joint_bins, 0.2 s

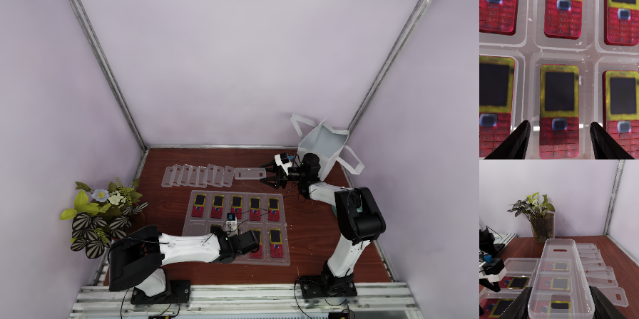R joints 10 104 55 49 -79 1, 364 -75 234, 3 100 -2, 100 -3 -2, 54. L joints -71 88 46 -30 -26 -66, 163 43 52, 49 -11 -86, -5 -99 10, 62. Camera -127 56 903, 65 -5 -76, -4 -100 3

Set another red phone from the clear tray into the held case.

128 128 128 128 128 128 37 127 135 130 127 128 127 168
